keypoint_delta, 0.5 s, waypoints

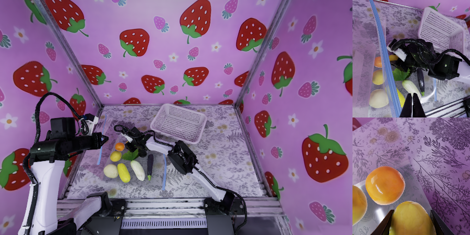R -312 864 467, -65 71 26, 52 16 84, 49. L -328 581 345, 35 72 60, 93 -34 -13, 3. Camera 900, 0 78 63, 100 0 0

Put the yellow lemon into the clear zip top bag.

R501502498494499476505507505 L500500500496501501504498500
